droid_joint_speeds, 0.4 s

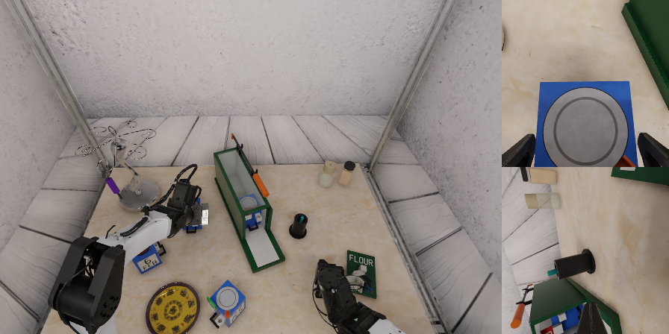R joints 33 54 10 10 33 111, 268 -239 85, 88 -8 -46, -46 6 -89, 0. L joints -20 107 72 -19 -13 -18, 458 181 82, 61 1 -79, 3 -100 1, 94. Camera -75 5 863, 69 -4 -72, -4 -100 2

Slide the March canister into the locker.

[0.00, 0.00, 0.00, -0.01, 0.00, 0.00, 1.00, -0.01, 0.00, -0.01, 0.01, -0.02, 0.00, 0.64]
